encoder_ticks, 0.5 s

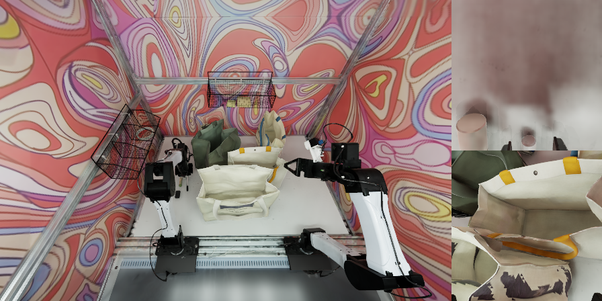R joints 3 60 83 -70 -31 11, 234 -209 349, 57 54 -62, 24 -83 -50, 92. L joints 1 116 79 -49 -2 -7, 386 319 25, 7 3 -100, 16 -99 -2, 25. Camera -124 67 893, 63 1 -77, 0 -100 -1
2081,2726,2991,1252,1700,2173,92,2060,3366,2952,1488,2028,1969,25

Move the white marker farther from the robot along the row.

2081,2726,2991,1252,1700,2173,92,2072,3544,3246,1150,2064,1974,26
